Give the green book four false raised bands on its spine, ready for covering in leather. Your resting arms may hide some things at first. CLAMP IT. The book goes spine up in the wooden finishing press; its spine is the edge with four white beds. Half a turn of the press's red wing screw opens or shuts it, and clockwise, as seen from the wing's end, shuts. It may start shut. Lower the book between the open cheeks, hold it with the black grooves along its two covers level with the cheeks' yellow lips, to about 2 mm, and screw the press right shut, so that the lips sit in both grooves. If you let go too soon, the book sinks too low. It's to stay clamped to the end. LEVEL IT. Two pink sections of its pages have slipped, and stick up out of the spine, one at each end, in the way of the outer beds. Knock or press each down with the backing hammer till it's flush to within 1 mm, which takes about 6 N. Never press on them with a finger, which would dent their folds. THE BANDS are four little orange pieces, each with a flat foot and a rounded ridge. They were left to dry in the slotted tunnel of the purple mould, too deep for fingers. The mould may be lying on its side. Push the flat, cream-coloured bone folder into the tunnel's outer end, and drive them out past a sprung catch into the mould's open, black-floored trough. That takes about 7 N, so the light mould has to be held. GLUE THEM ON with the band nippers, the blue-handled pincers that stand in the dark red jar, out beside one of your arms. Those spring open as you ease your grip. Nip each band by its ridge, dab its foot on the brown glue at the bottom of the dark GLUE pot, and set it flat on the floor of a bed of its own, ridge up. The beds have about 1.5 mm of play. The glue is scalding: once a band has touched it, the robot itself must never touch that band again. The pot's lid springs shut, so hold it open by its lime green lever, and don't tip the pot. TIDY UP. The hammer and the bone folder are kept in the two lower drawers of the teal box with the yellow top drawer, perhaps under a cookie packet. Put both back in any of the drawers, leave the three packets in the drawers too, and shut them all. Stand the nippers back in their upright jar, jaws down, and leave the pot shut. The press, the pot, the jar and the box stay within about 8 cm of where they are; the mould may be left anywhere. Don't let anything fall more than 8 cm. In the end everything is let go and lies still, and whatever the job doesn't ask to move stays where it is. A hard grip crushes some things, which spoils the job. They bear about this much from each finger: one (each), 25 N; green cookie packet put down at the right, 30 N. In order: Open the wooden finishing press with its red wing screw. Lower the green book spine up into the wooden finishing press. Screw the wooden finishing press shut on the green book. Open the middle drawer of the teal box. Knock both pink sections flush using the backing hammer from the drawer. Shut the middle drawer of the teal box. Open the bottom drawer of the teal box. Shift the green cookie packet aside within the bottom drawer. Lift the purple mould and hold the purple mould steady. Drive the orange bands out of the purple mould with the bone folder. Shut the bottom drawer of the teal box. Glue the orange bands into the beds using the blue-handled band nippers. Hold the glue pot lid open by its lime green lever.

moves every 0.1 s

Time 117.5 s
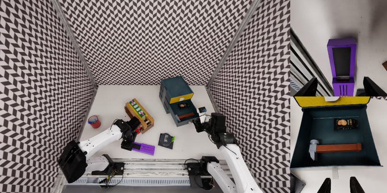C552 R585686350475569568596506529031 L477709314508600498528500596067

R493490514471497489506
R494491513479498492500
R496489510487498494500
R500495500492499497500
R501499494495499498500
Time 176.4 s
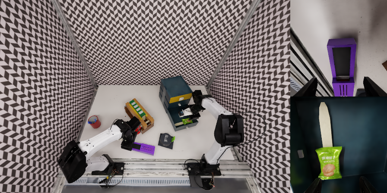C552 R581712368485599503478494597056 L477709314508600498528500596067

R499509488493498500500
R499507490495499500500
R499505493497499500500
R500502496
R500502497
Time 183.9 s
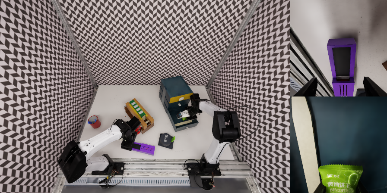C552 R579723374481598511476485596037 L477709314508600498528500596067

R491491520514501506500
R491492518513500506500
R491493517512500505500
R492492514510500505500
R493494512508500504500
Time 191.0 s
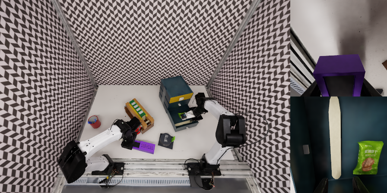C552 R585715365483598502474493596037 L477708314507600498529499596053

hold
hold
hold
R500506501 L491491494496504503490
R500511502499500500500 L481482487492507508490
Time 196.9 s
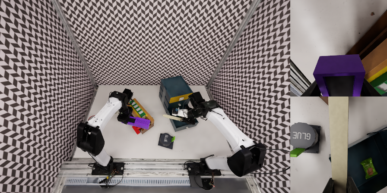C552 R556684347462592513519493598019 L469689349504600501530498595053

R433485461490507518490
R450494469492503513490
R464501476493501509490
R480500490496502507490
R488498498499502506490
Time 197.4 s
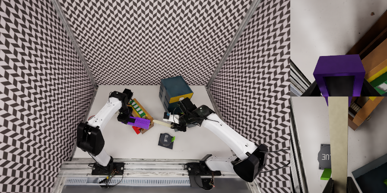C552 R541683335454589505520504598019 L469689349504600501530498595053

R491496501500502506490
R492496501501501505490
R493496501501501505490
R493497501501500505490
R494497501501500504490
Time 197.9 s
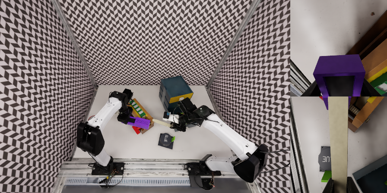C552 R540683335452588506521505598019 L469690348504600501530498595053

R495498501501500503490
R497499501
hold
hold
hold
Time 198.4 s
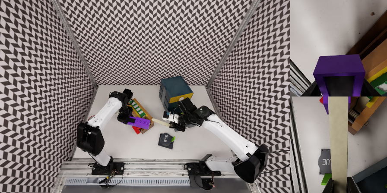C552 R539682336450586507521505598019 L469690348504600500530498595053

hold
R510507499499502492490
R519515498498505485490
R522521495497505480490
R522526493496505477490
R515526494494504478490
R510525496494503479490
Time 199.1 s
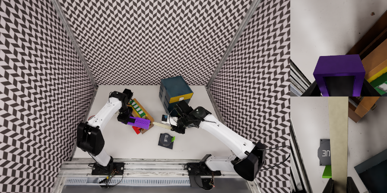C552 R542689333466594505524504597019 L469690348504600500530498595053

R502518501495501483490
R495509505498500487490
R496501507500500492490
R501500505501501494490
R506500503500501495490
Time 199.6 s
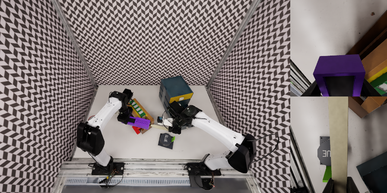C552 R540692333475597501523505597019 L469690348504600500530498595053

R506501503500501495490
R505501503500501495490
R505500503500501495490
R504501503500502496490
R499501503500502497490
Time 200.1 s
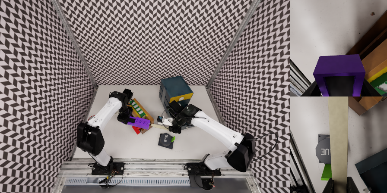C552 R541692334478597502524504597019 L469690348504600500530498595053

R495501502
R491500503
R490500503
R491500503
R491500502
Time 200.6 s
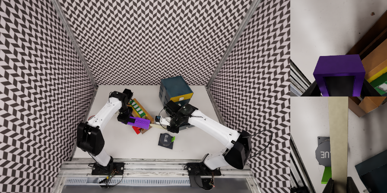C552 R538692334480598501525504597019 L469690348504600500530498595053

R490499502500499501490
R491499503
R493499503
R496500501
R497500500
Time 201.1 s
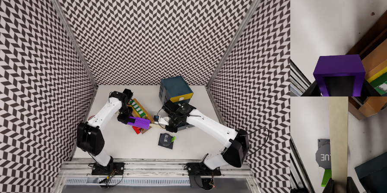C552 R536692335479598501524504597019 L469690348504600500530498595053

R497500500
R497500500
R497500501
R498500501
R498500501
R498500501
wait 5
R492498502501500502490 L503499499500500498490
R485497505502500504490 L506499499499500497490
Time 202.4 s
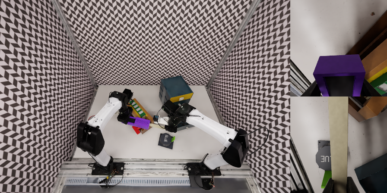C552 R535692335478598502524504597019 L469690348504600500530498595053

R480496508502500505490 L508499498499501495490
R478495509503500506490 L510499498499501494490
R475494509503500507490 L514498498499501493490
R472492510504499509490 L517498497499502492490
R469490511505498509490 L519497497499502491490
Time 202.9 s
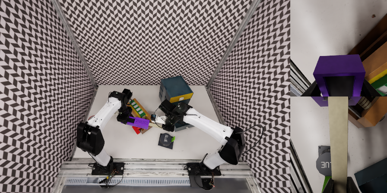C552 R530692337477597502525504597019 L468690348504600500529499596053

R465489512506498511490 L522497496499503490490
R464489512506498511490 L522496497499503490490
R470491510504499508490 L519497498500503492490
R473492510503500506490 L515497499500502494490
R475493509503500505490 L513497499500502495490
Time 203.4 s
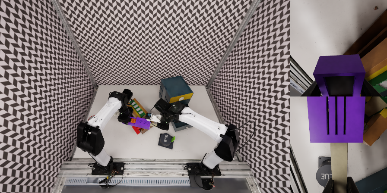C552 R522691339472596503522503597019 L470690348508600498529499596053

R478494507502501504490 L510498500501502496490
R481495506502501503490 L508498500501502497490
R481496505501501502490 L506498501
R483497505501501501490 L504498501501501499490
R484498504501501500490 L502499501
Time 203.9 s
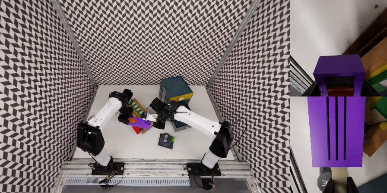C552 R516691340472596503523504597019 L471690348509600498529499596053

R486499504501501499490 L501499502501501501490
R488500503500501497490 L499499502
R491501502500501496490 L497499502502500503490
R496503501499501494490 L495499503502500504490
R500505499499501493490 L492499503502500505490
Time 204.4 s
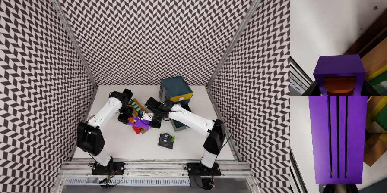C552 R511691341474597502523505597019 L470690348507600499529499596053

R499504500499501494490 L493499503502500504490
R497503501500500495490 L494499503501500503490
R496504501500500496490 L495499502
R498504501501500496490 L496499502
R499504501501500497490 L498498501
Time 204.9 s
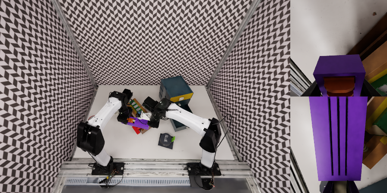C552 R509691342477597501524505597019 L469690348505600499529499596053

R501504500 L499498501
R501504500 L499498501
R501504500 L499498501
R501504500 L499498501
R501504500 L500498501
R502504500 L500498501
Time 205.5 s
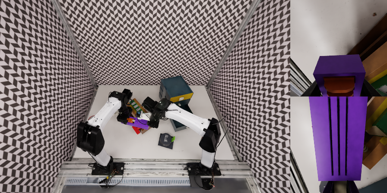C552 R509691342477597502524504597019 L468690348504600499529500596053

R502504500 L500498501
R502504500 L500498501
R502503500 L500498501
R502503500 L501498501
R502503500 L501498501
R502503499 L501498501
R502502499 L501498501
R502503499 L501498501
R502502499 L501498501
R502502500 L502499500
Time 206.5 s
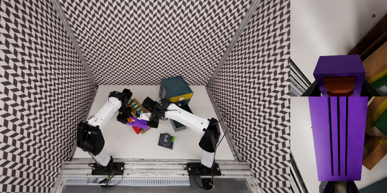C552 R508691342477597502524504597019 L468690349503600500529499596053

R502502499
R502502499
R502502499
R502502499
R502502499
R502502499
R502502499
R507502498
R512502497500499500490
R519502495
R525498494
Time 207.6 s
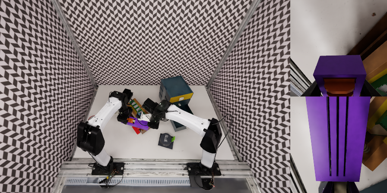C552 R509693341477597502523503597019 L469690348504600499530499595053

R529494493
R532493493 L496499502
R531490494500499501490 L495500502
R529487493 L495500502
R531485493501498503490 L496500501
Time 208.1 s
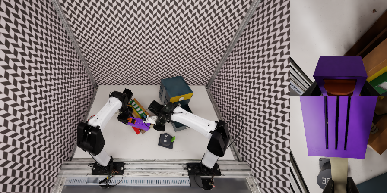C552 R520696338482598500522504597019 L470690348506600499530499595052

R534484492502498504490 L496500501
R537483492502498504490 L496500501
R537481491503498505490 L496500501
R534480492503498506490 L497501500
R533480493504498507490 L497501500
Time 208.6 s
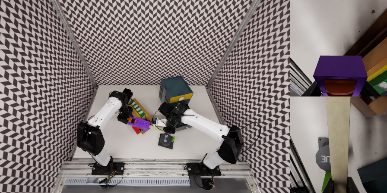C552 R537697334486599497522506597019 L469689349506600500530499595052

R531480493504498508490 L498501499
R530481493504497509490 L498501499
R527481496506492510490
R524481498509487511490
R527485507510480510490
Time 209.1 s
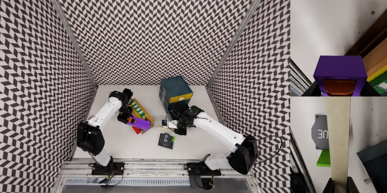C552 R552696332487599498517504598019 L469689349505600500530499595052

R530488514511473509490
R539483532515470507490
R544477544519468506490
R548469563527470505490
R547463579533472503490
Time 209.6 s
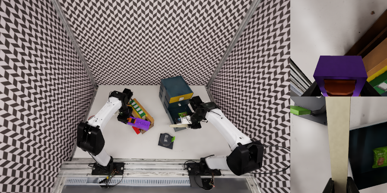C552 R574695345487599505493494600019 L469689349505600500530499595052

R539486575527476502490
R532508566520480501490
R519524546510485502490
R510528532504489503490
R501519522503493505490
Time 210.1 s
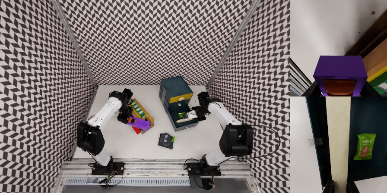C552 R586706361488599508477490597019 L469690349505600500530499595052

R498512516502496505490
R496499514505498505490
R496491512507499505490
R496486512508499505490
R496485511508499505490
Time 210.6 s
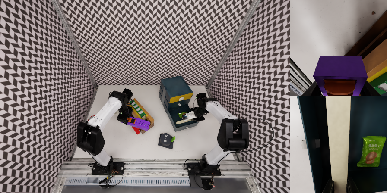C552 R587712362488599503474493596019 L469690348505600500530499595052

R496485511508500505490
R496485511508500506490
R496485510507500505490
R497486508507500503490
R498488507506500502490
